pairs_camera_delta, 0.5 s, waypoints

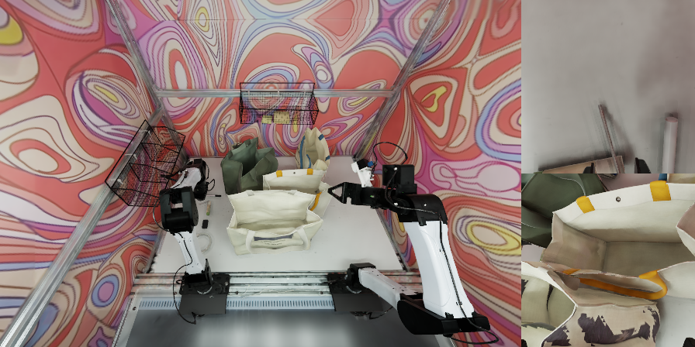R 281 65 647, -54 -4 84, 84 12 54, 92. L -319 127 968, -22 59 78, 8 -79 61, 21. Camera 893, -1 -63 -77

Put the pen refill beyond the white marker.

R: position x=+0 y=+0 z=+0 | L: position x=-8 y=+13 z=+12 rotation rx=-2.2 ry=-5.2 rz=-5.8 grip=-1
